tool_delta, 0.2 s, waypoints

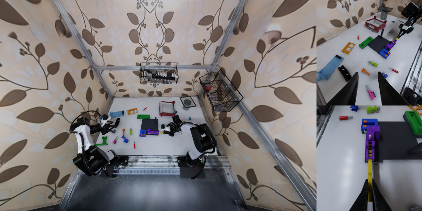R 41 857 375, -71 70 3, 4 0 100, 8. L -378 672 365, 61 57 55, 67 1 -74, 41. Camera 896, -2 77 64, 100 2 0

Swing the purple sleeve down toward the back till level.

R500500500500500500492 L500500500500500500501
